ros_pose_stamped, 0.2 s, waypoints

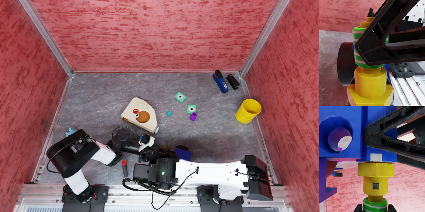R 156 -56 192, 76 -4 -65, 22 96 19, 21. L 157 -36 124, -19 -98 -10, -97 17 16, 36. Camera -83 -38 924, 52 1 -85, 1 -100 -1
right_pose: {position: {x: 0.1557, y: -0.0557, z: 0.1918}, orientation: {x: 0.142, y: 0.896, z: 0.042, w: 0.419}}
right_gripper: {position: 0.0212}
left_pose: {position: {x: 0.1566, y: -0.0360, z: 0.1240}, orientation: {x: 0.517, y: -0.532, z: 0.383, w: 0.550}}
left_gripper: {position: 0.0359}

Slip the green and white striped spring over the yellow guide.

right_pose: {position: {x: 0.1566, y: -0.0559, z: 0.1880}, orientation: {x: 0.142, y: 0.893, z: 0.045, w: 0.424}}
right_gripper: {position: 0.0000}
left_pose: {position: {x: 0.1566, y: -0.0360, z: 0.1240}, orientation: {x: 0.518, y: -0.532, z: 0.384, w: 0.549}}
left_gripper: {position: 0.0000}
